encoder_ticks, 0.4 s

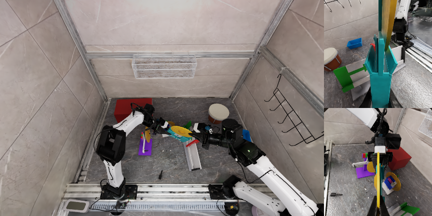R joints 32 50 52 -27 -30 -25, 207 -83 311, 42 83 -36, 91 -37 20, 3. L joints -22 108 82 -56 72 95, 280 19 201, -32 -90 -29, -90 39 -21, 17. Camera -116 60 901, 64 0 -77, 0 -100 0
2407,2612,2643,1744,1712,1761,3,1803,3278,2980,1406,2871,3128,17

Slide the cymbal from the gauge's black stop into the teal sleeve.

2417,2597,2573,1829,1735,1772,0,1802,3279,2982,1398,2877,3140,0
